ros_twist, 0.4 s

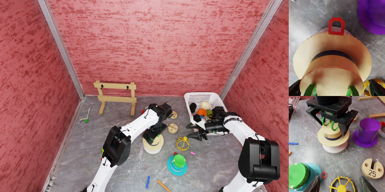R 324 -182 171, 9 87 -49, 99 -13 -5, 51. L 325 5 104, 1 0 -100, 75 -67 1, 91. Camera -97 72 888, 69 0 -72, 1 -100 2

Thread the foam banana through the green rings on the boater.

right_twist: {linear: {x: 0.027, y: -0.032, z: 0.004}, angular: {x: -0.06, y: 0.26, z: -0.46}}
right_gripper: {position: 0.042}
left_twist: {linear: {x: 0.006, y: 0.004, z: 0.114}, angular: {x: -0.09, y: -0.17, z: -0.18}}
left_gripper: {position: 0.091}
